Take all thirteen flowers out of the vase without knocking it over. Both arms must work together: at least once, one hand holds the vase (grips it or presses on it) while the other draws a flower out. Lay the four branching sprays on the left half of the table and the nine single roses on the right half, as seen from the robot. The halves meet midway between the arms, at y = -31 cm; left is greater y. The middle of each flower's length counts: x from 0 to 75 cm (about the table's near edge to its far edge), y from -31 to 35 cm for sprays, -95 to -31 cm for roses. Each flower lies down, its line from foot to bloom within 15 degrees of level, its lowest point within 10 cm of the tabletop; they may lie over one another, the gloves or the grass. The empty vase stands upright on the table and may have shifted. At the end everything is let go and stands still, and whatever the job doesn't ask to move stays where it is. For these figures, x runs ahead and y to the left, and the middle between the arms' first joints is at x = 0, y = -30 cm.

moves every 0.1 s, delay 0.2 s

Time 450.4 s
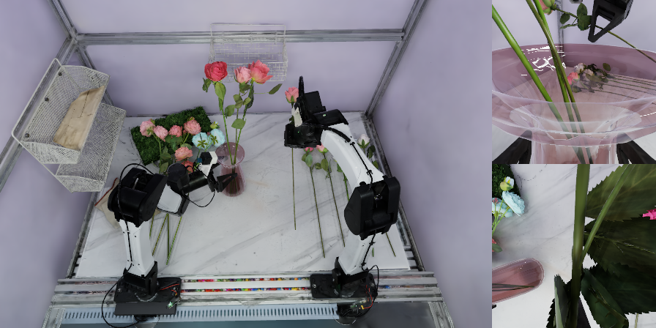C555 R536699407474589537596526506001 L486710396590499543543500410074

R515547483484502488500 L500502500
R515548483484502488500 L500502500
R514548483484502488500 L500502499
R514548483485502488500 L500502499
R511534485489501490500 L500502500
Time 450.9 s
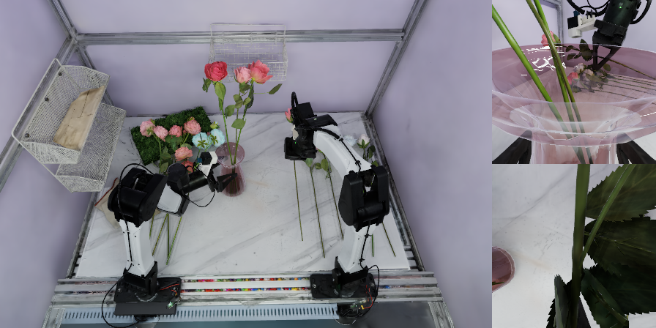C555 R540715404484596522599516501001 L486710396590499543543500410074

R511534486490501491500 L500502500
R510533488491502492500 L500502500
R509537488491501492500 L500502500
R507529490492501493500 L500502500
R505524492494501494500 L500502499
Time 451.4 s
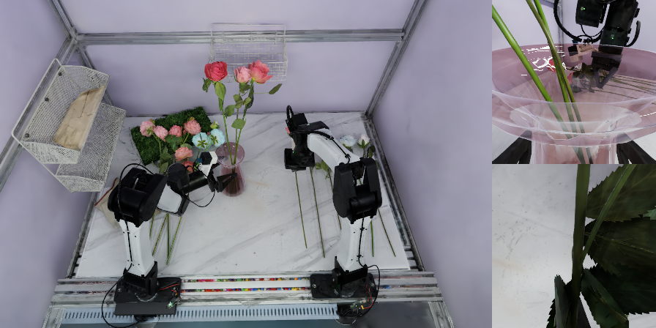C555 R543729401493599510600507499001 L486710396590499543543500410074

R504519494496501495500 L500502499
R504519494496501495500 L500502499
R504520492496501495500 L500502500
R503517492496501495500 L500502500
R503514492496501496500 L500502500
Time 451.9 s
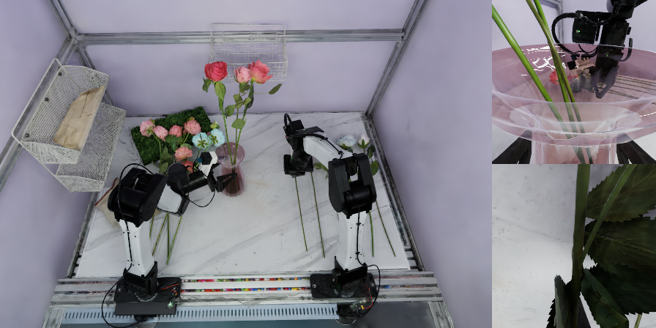C555 R544737401496600506600504498001 L486710396590499543543500410074

R502512493497501496500 L500502500
R502512492497501496500 L500502500
R502513491496501496500 L500502500
R502513491496501496500 L500502500
R501510491496501497500 L500502500
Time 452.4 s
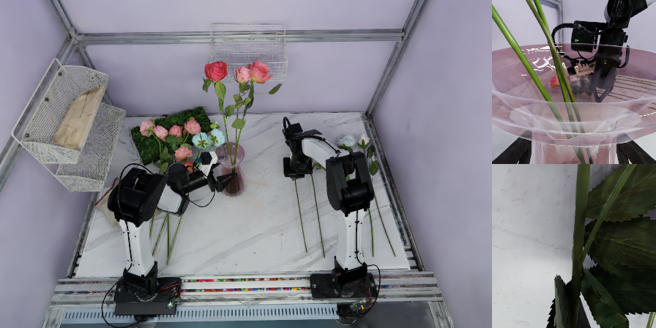C555 R545741401497600506600503498001 L486710396590499543543500410074

R501507491497501497500 L500502500
R501505491497501497500 L500502500
R501504491497501497500 L500502499
R501503491497501497500 L500502499
R501504491497501497500 L500502500
